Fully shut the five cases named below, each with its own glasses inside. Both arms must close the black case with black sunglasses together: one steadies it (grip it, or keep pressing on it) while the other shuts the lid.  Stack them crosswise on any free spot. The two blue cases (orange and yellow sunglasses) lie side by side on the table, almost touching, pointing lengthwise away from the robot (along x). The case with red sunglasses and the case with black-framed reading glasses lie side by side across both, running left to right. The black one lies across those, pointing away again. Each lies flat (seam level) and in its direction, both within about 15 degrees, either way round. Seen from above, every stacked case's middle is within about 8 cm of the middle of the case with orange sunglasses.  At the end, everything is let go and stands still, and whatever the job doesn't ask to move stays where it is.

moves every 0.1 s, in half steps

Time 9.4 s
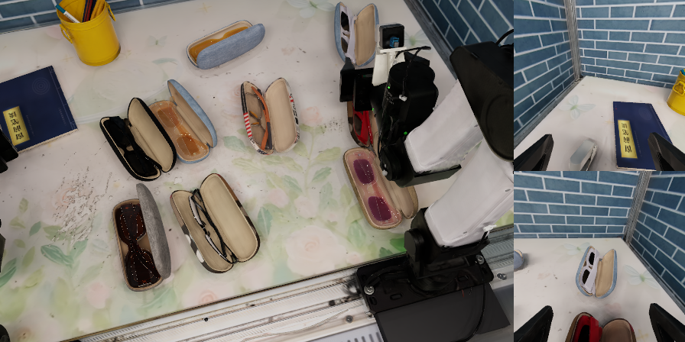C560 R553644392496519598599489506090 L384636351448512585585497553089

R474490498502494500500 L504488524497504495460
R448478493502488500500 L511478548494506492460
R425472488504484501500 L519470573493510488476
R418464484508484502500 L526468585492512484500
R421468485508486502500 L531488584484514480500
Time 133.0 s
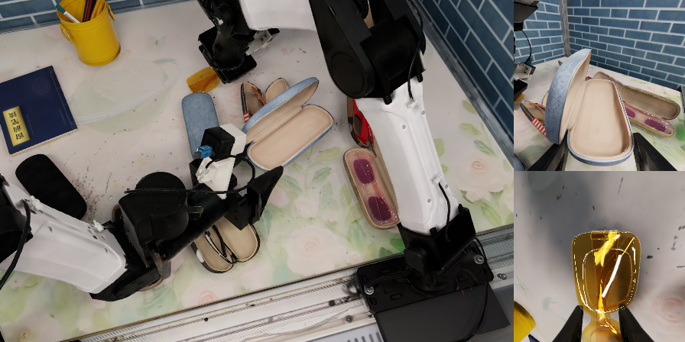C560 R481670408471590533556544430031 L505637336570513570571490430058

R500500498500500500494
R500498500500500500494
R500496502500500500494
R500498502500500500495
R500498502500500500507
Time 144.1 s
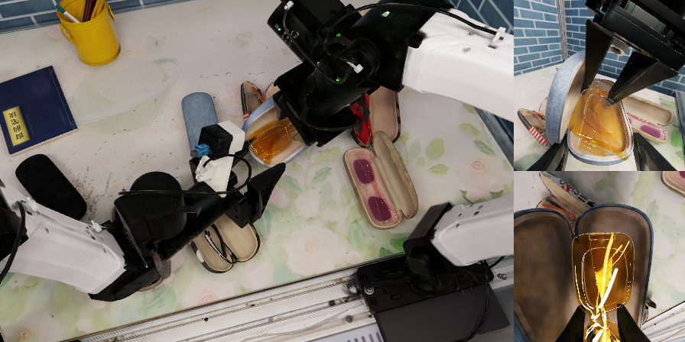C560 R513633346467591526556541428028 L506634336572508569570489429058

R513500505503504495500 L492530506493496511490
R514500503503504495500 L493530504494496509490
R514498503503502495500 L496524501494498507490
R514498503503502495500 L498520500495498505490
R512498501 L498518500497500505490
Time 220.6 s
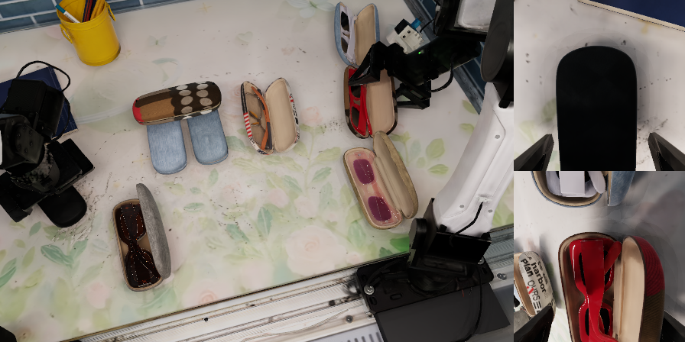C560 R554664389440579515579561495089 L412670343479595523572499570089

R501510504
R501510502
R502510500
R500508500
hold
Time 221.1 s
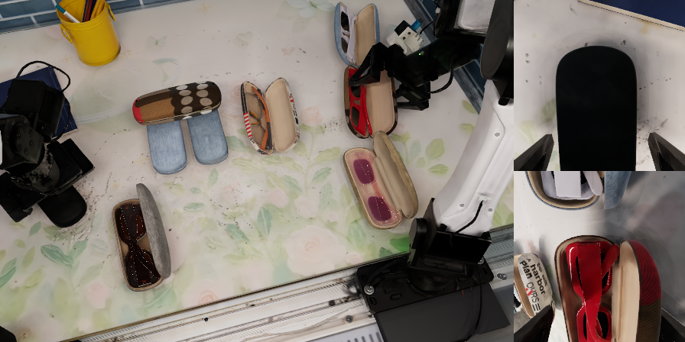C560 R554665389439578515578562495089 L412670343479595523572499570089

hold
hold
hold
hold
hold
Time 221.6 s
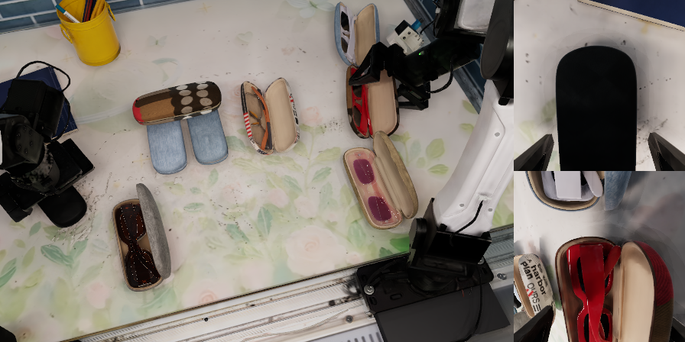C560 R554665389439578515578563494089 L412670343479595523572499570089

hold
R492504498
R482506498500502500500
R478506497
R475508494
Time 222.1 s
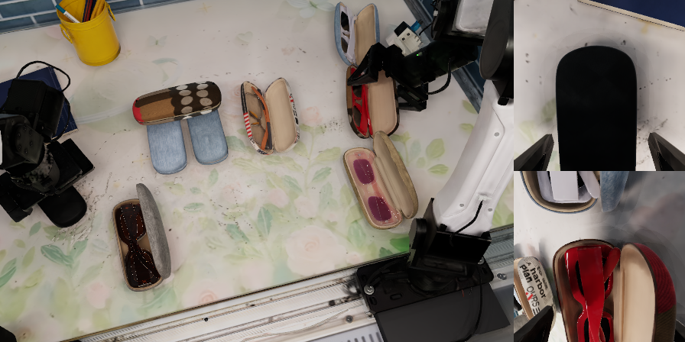C560 R553666390439577516577563492089 L412670343479595523572499570089

R475508494498502485500
R476510496499500471500
R478514497498500458500
R483516494497500454500
R495514495497504462500
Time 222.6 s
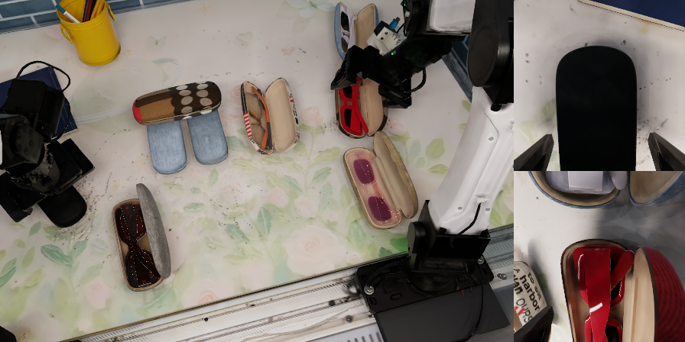C560 R547667390451586514586550494089 L412670343479595523572499570089

R505514495497506462500
R505514495497504462500
R503514495498504460500
R503516495496502458500
R503516495497502456500
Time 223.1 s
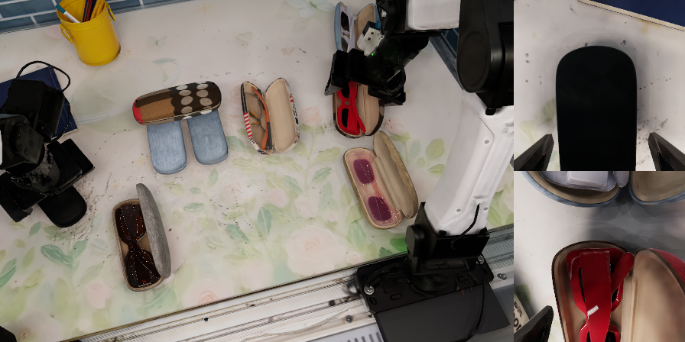C560 R545669390469594513594532493089 L412670343479595523572499570089

R503514495497502462500
R507510496497504472500
R513506499498504483500
R513504499499504487500
R511504499499502489500
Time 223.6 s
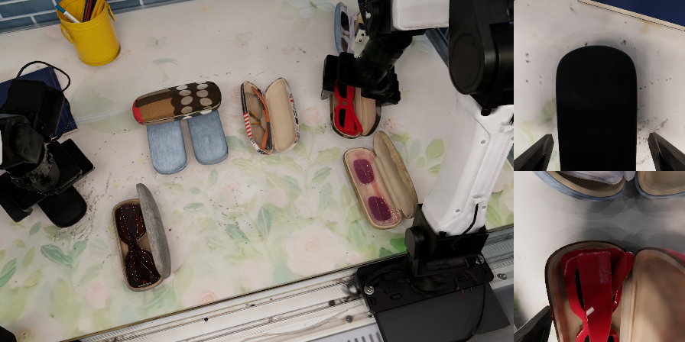C560 R545671390479597513597523492089 L412670343479595523572499570089

R511504499499502489500
R509502498498500491500
R505502497
hold
hold
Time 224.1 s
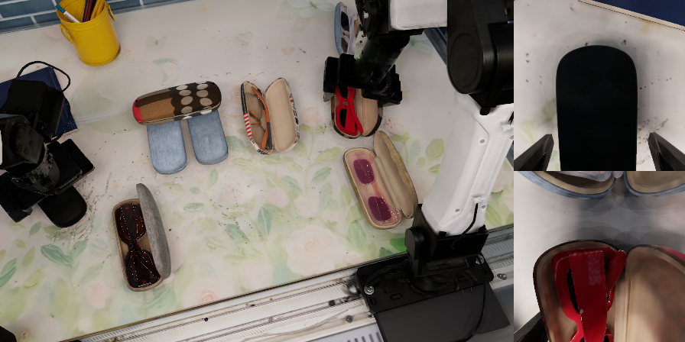C560 R546671389483598512598518491089 L412670343479595523572499570089

hold
hold
hold
R498498501501500502460 L500500500500500500460
R498498501501500502460 L500500500500500500460
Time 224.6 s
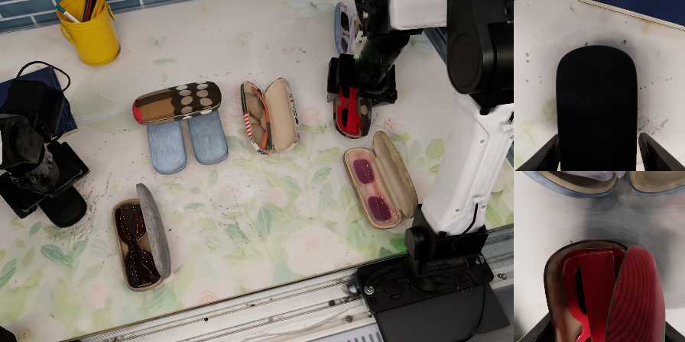C560 R546671389483598512598518491067 L412670343478595523572499570066

R500500500500500500474 L498500500500500500475
R500496498500500500484 L500500502502500500485
R502496499500500500484 L500500502502500500485
R502496499500500500484 L500500502502500500484
R502496500
R502496500
R501494502
R501496502
R501494502
R501496502
R501496502
R500496502
R500496502
R500496502
R500496502
R500496502
R500496502
R500496502
R500496502
R500496502
R500496502
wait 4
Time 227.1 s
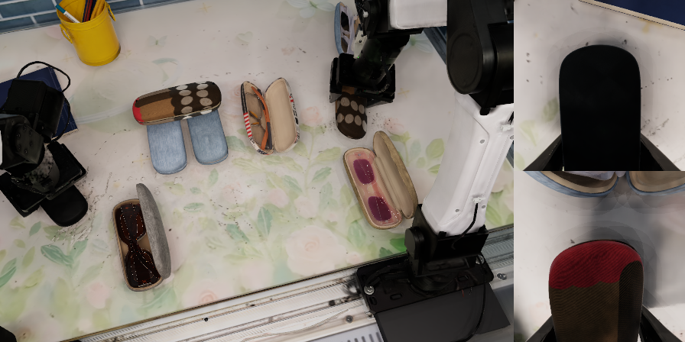C560 R546671389483598511598518491063 L412670343478595523572500570062

R500482500
R500468502
R497442505502498500490
R492426508504494499490
R471424507505480495490
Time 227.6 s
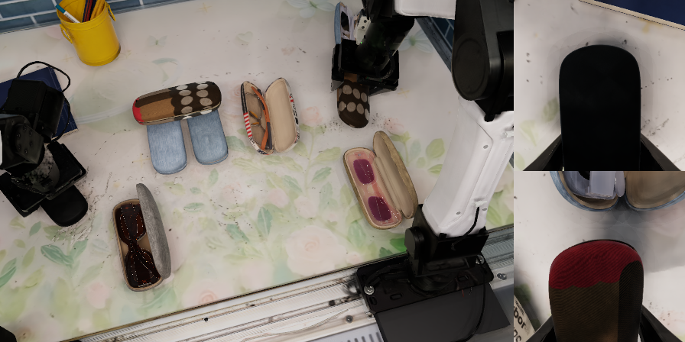C560 R545662391483598513598518492063 L412670343478595523572500570062

R450432502506464493490
R431450495505452489490
R428464492503446488490
R432472491503446486490
R435478494505446487490
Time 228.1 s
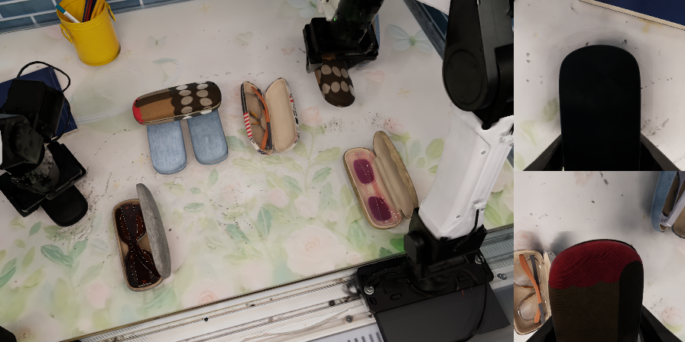C560 R531649392483597515597513522063 L412670343478595523572500570062

R434486492506446485490
R433496489504444484490
R431500487504444484490
R431504487504444484490
R432506485506446485490
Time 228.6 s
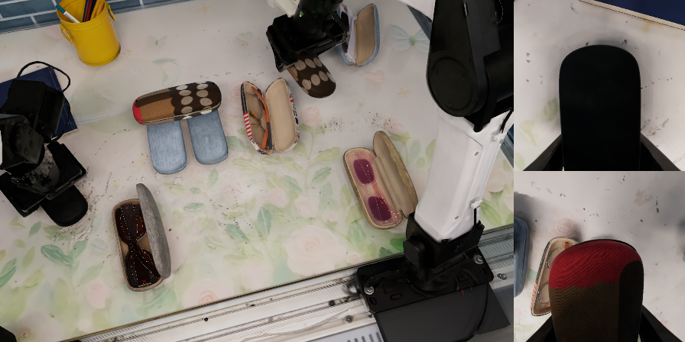C560 R517643390484597516584505554063 L412670343478595523572500570062

R430506485508446485490
R428506482508444483490
R428506482508444483490
R429508480508444483490
R429510478508446485490
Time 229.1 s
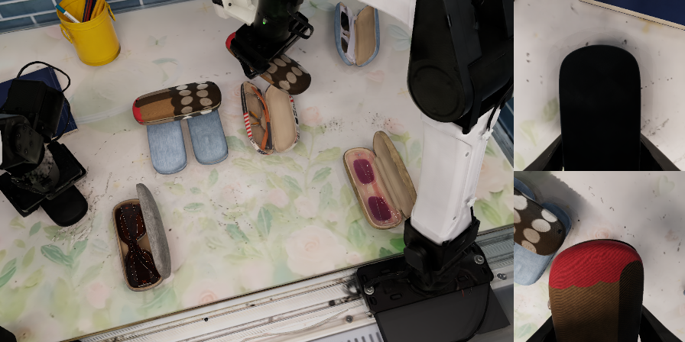C560 R502639385485597518561495579063 L412670343478595523572500570062

R428512474510446486490
R427512472510446486490
R427514470510446484490
R426514467510446484490
R428518466512446484490
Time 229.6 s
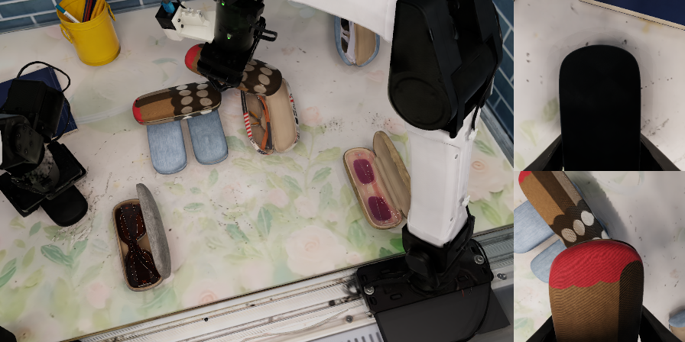C560 R487637377484597521531485594063 L412670343478595523572500570062

R429520462512446484490
R430522460512446486490
R428524459514446487490
R430530458514446487490
R435532461513452489490
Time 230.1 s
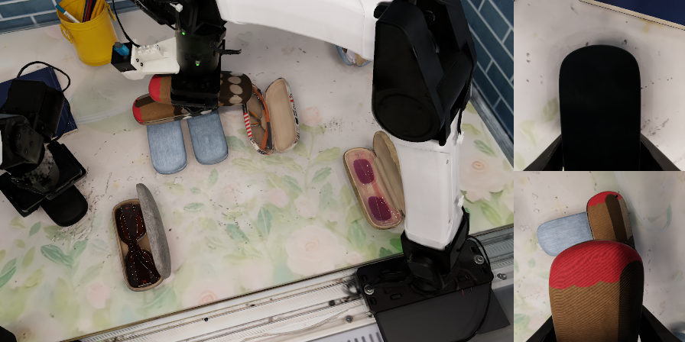C560 R474637367484596522497477597063 L412670343478595523572500570062

R445532474513460491490
R456540485510472494490
R466546496509480496490
R474552498507484496490
R480558497503488495490
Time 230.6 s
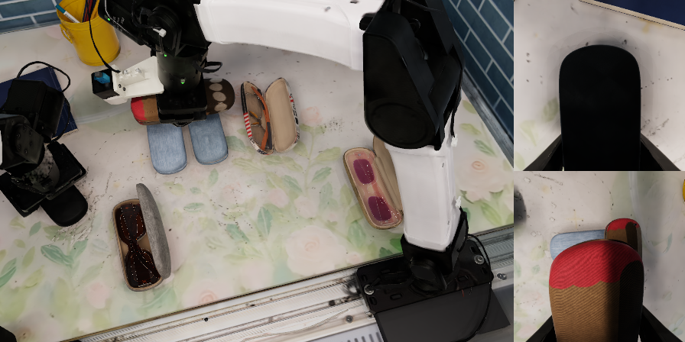C560 R468639363481595525482472594063 L412670343478595523572500570062

R485560494501490494490
R485556494501490494490
R485556494501490494490
R485554494501490494490
R485556492501492494490
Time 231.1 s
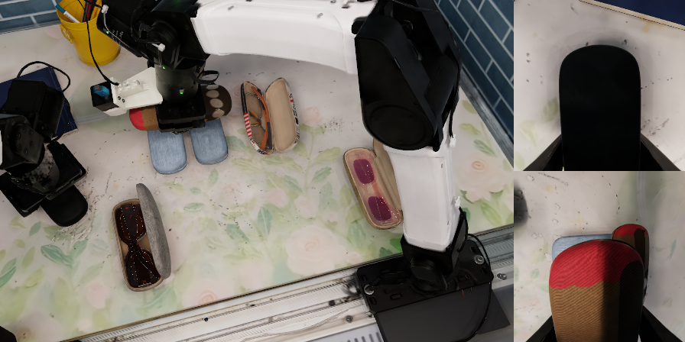C560 R467643362481595525478471593063 L412670343478595523572500570062

R489552495501492494490
R491546496500494494490
R492542498500496494490
R492540500499496496490
R492538498499496496490
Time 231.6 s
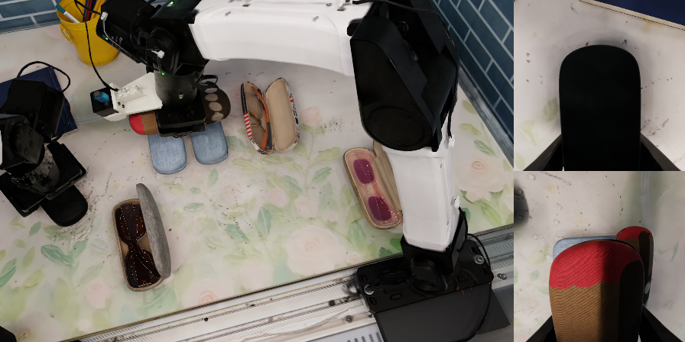C560 R466644361481595525476471593063 L412670343478595523572500570062

R492538498499496496490
R497534497500498494490
R499524498
R498508500
hold
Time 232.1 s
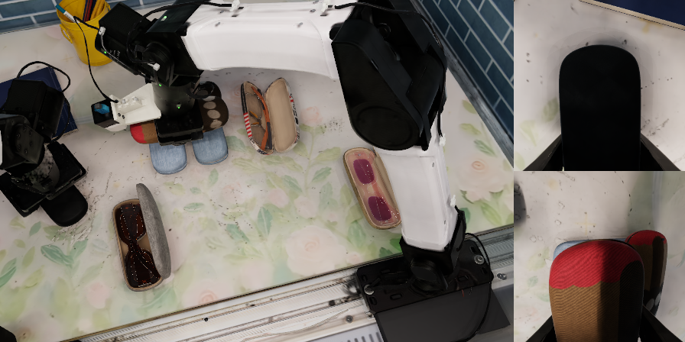C560 R465649361483595525474472592063 L412670343478595523572500570062

R501496502
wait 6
R500508498
R500518498
R500534498
R498542500
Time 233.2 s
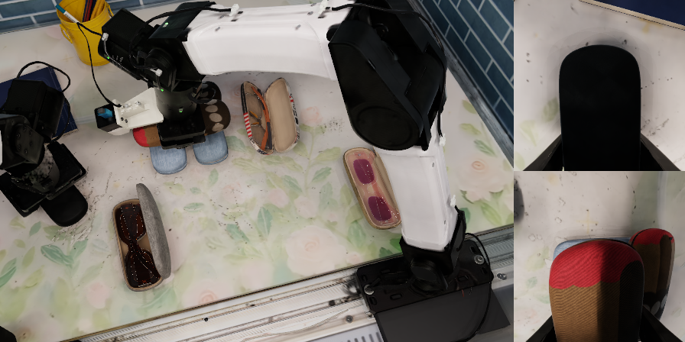C560 R466652361484596525474472592063 L412670343478595523572500570062

R496534501
R491532504
R491532504
R493534502
R496534501
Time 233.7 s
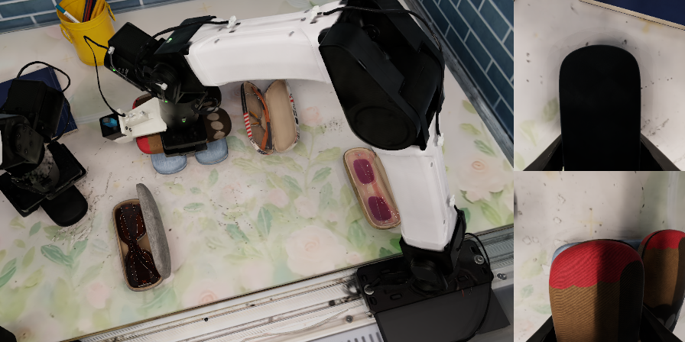C560 R466657361483595525474471592063 L412670343478595523572500570062

R496528501
R493520504
R492516506
R493514511
R492512515
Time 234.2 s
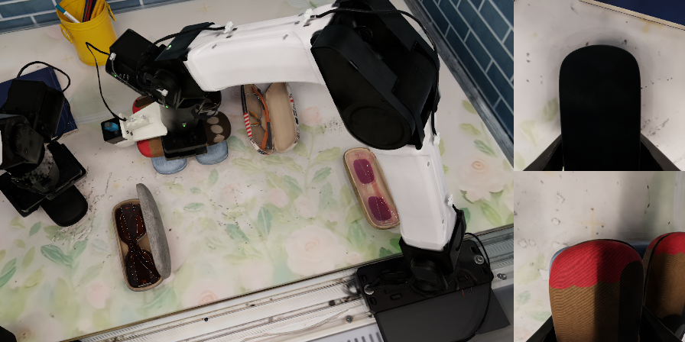C560 R466660361483595525474471592063 L412670343478595523572500570062

R492508515
R491502510
R489496510
R489494510
R489494510
R489494510
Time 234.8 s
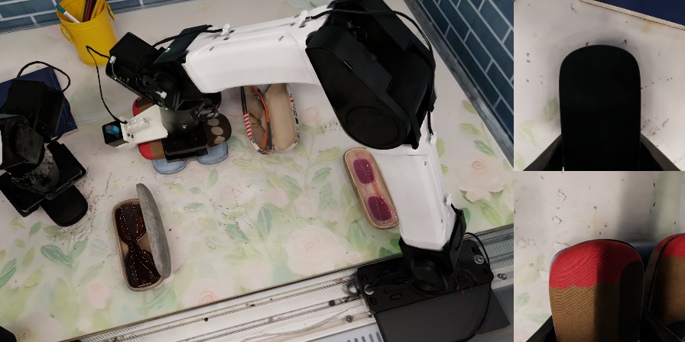C560 R466661361484596525473472592063 L412670343478595523572500570062

R489496510
R492498508
R497500505
R500502500
hold
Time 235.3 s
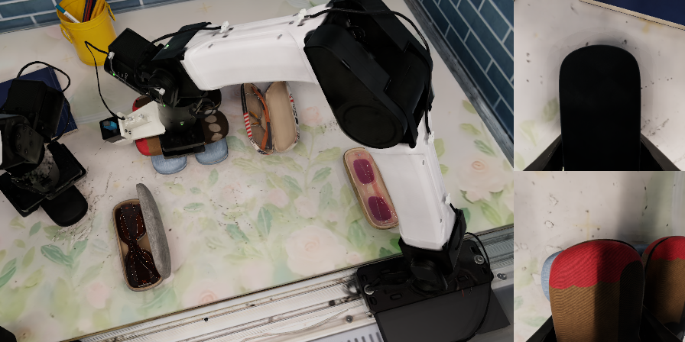C560 R465661362483595525474471592063 L412670343478595523572500570062

hold
hold
R501502496500498500514
R501504494500500500508
R501504494498500500506
R504506493
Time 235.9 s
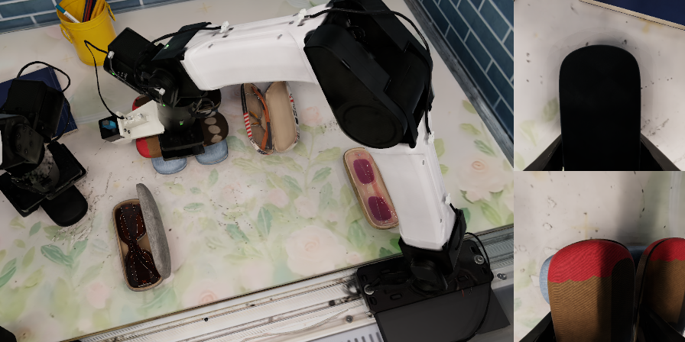C560 R464660363482595526474470592071 L412670343478595523572500570062

R507484489
R508462485
R509436482
R511414480
R510418511
